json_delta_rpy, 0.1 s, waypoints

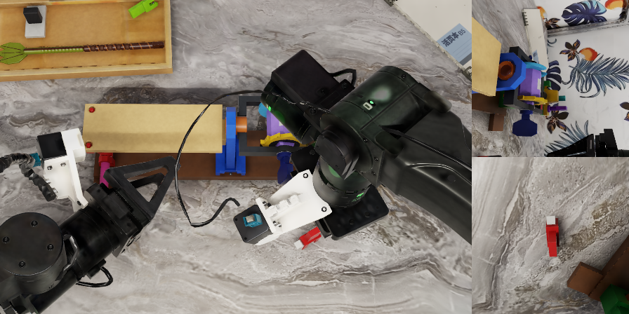R 200 -127 150, -2 0 -100, 90 44 -2, 32. L 224 61 189, 72 -67 -19, 0 -27 96, 52. Camera -4 -6 834, 36 -2 -93, 1 -100 3

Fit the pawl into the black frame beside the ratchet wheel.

{"right": {"position": {"x": -3.3, "y": 2.4, "z": -75.1}, "rotation": {"roll": 0.2, "pitch": -0.8, "yaw": 4.5}, "grip": 0.33}, "left": {"position": {"x": 0.4, "y": 0.0, "z": 1.4}, "rotation": {"roll": -0.5, "pitch": -0.3, "yaw": -0.2}, "grip": 0.57}}
